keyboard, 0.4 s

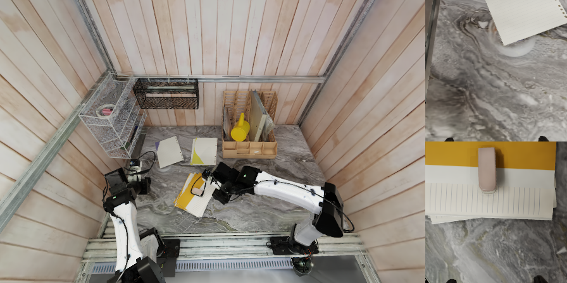R 32 733 307, -34 92 20, 50 -1 87, 56. L -317 726 358, -1 72 69, 100 -1 3, 57. Camera 884, 1 77 63, 100 -1 0

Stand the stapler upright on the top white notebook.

R> d1
